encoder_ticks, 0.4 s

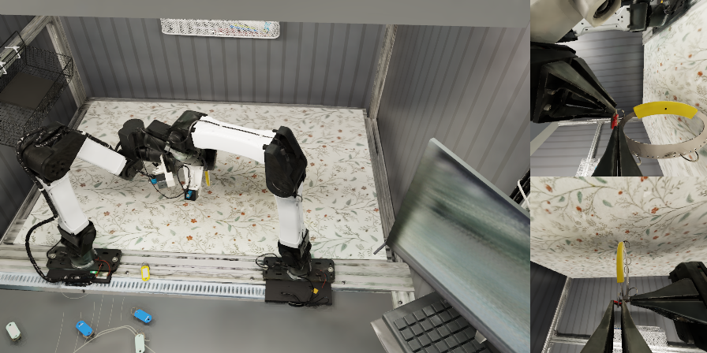R joints 69 97 93 -78 37 -105, 207 -31 219, 60 -9 -80, 13 99 -2, 10. L joints -30 93 35 58 67 94, 233 -3 204, -11 -99 -1, 8 0 -100, 2. Camera -612 -248 1045, 68 4 -73, 6 -100 0
2838,3147,3106,1159,2467,848,10,1711,3101,2442,2710,2811,3120,2

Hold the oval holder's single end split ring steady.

2837,3147,3107,1158,2467,845,12,1711,3101,2442,2710,2811,3120,0
